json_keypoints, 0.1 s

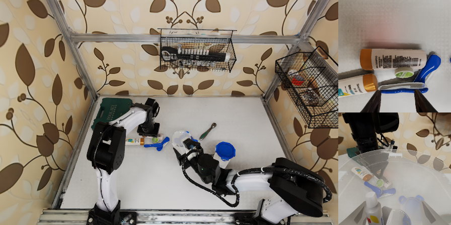R 274 13 165, 83 52 -19, 55 -83 12, 71. L 388 166 70, 15 -7 -99, -17 -98 4, 49. Camera -134 67 885, 64 1 -77, 1 -100 0
{"right": {"points": [174.2, -49.8, 187.3, 249.2, 50.5, 159.4, 299.0, -25.0, 170.4]}, "left": {"points": [370.6, 174.6, 188.7, 382.4, 132.4, 71.8, 394.3, 200.0, 68.8]}}

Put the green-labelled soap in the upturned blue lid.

{"right": {"points": [137.8, -73.8, 155.3, 227.8, 13.6, 138.5, 261.8, -59.2, 135.1]}, "left": {"points": [363.8, 176.6, 191.7, 379.6, 140.4, 73.2, 392.3, 208.3, 74.3]}}
